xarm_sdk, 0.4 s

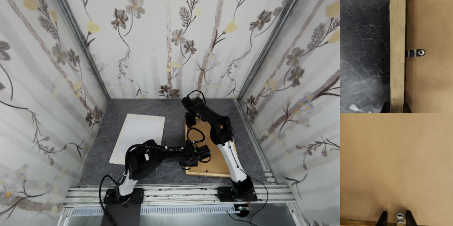R 453 -93 26, 1 -1 -100, -100 0 -1, 16. L 178 -47 29, 25 -2 -97, -8 -100 0, 13. Camera -137 74 880, 64 -2 -77, -2 -100 1
right.set_servo_cartesian([453.1, -93.4, 26.1, -179.4, -0.7, -90.0])
right.set_gripper_position(150)
left.set_servo_cartesian([177.9, -47.1, 28.6, -179.9, -14.7, -4.7])
left.set_gripper_position(118)

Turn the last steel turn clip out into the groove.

right.set_servo_cartesian([448.6, -92.7, 52.8, -179.7, 0.3, -90.7])
right.set_gripper_position(136)
left.set_servo_cartesian([177.9, -47.2, 28.7, -179.9, -14.7, -4.7])
left.set_gripper_position(0)
